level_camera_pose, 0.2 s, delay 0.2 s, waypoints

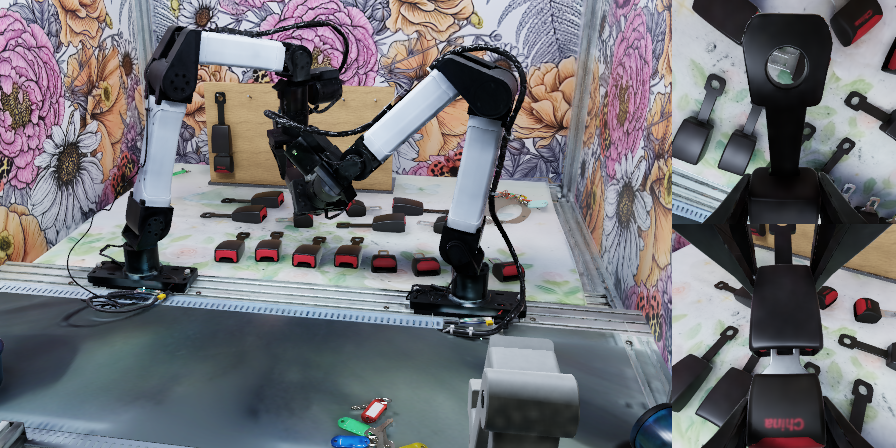R -54 476 1275, -28 52 80, 94 0 33, 51. L -89 440 1370, -3 99 11, 94 -2 35, 47. Camera 595, 0 38 93, 100 0 0
R486619569472552580594500533051 L478610593497599511594498535047

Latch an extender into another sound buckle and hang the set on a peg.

R485617571471550582594502533010 L478611591496600508594501534002
